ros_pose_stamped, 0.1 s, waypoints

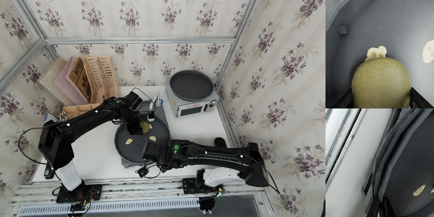R 103 -82 144, 35 21 -91, 77 49 41, 5. L 281 8 140, 10 -34 -94, -99 -16 -5, 68. Camera -151 -71 844, 62 -6 -78, -7 -100 2
right_pose: {position: {x: 0.1034, y: -0.0823, z: 0.1439}, orientation: {x: 0.474, y: 0.856, z: 0.181, w: 0.101}}
right_gripper: {position: 0.0047}
left_pose: {position: {x: 0.2813, y: 0.0077, z: 0.1402}, orientation: {x: 0.748, y: -0.639, z: 0.149, w: 0.097}}
left_gripper: {position: 0.0679}

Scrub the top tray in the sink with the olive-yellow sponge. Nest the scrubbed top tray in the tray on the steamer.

right_pose: {position: {x: 0.1036, y: -0.0823, z: 0.1435}, orientation: {x: 0.476, y: 0.855, z: 0.177, w: 0.103}}
right_gripper: {position: 0.0000}
left_pose: {position: {x: 0.2311, y: 0.0061, z: 0.1202}, orientation: {x: 0.761, y: -0.633, z: 0.093, w: 0.111}}
left_gripper: {position: 0.0274}
